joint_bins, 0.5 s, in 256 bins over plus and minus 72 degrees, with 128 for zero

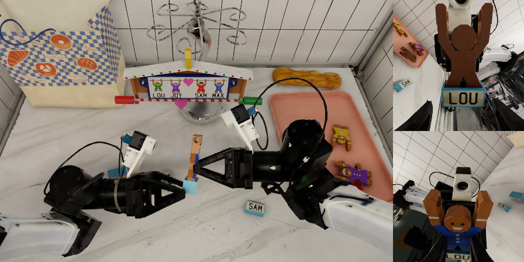R joints 28 83 37 41 -62 52, 245 -9 234, 1 100 -4, 56 -4 -83, 29. L joints -27 91 20 82 63 -68, 209 28 206, -1 -100 9, -53 8 84, 73. Camera 4 5 714, 56 -1 -83, -1 -100 1

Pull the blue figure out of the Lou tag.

128 128 128 128 128 128 0 125 128 130 126 125 129 199
